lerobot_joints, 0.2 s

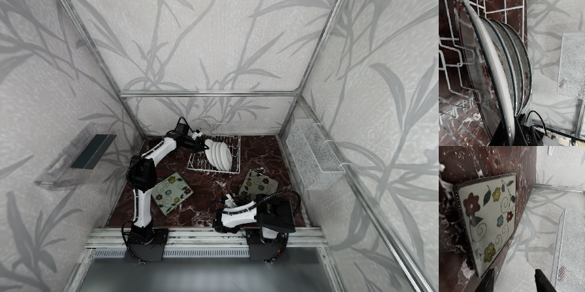R joints 82 93 40 -83 56 47, 152 -214 118, 77 -50 -40, 36 -17 92, 40. L joints -18 124 107 -37 54 -35, 452 12 192, 7 -87 -48, -7 -48 87, 5. Camera -127 -72 905, 64 1 -77, 0 -100 -1
{"right_j1.pos": 82.2, "right_j2.pos": 93.1, "right_j3.pos": 40.3, "right_j4.pos": -82.9, "right_j5.pos": 55.9, "right_j6.pos": 47.5, "right_grip.pos": 42, "left_j1.pos": -18.3, "left_j2.pos": 124.3, "left_j3.pos": 107.0, "left_j4.pos": -37.1, "left_j5.pos": 54.0, "left_j6.pos": -34.9, "left_grip.pos": 5}

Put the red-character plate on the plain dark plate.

{"right_j1.pos": 82.2, "right_j2.pos": 93.1, "right_j3.pos": 40.3, "right_j4.pos": -82.9, "right_j5.pos": 55.9, "right_j6.pos": 47.5, "right_grip.pos": 43, "left_j1.pos": -16.8, "left_j2.pos": 121.1, "left_j3.pos": 110.5, "left_j4.pos": -37.8, "left_j5.pos": 58.2, "left_j6.pos": -36.3, "left_grip.pos": 0}
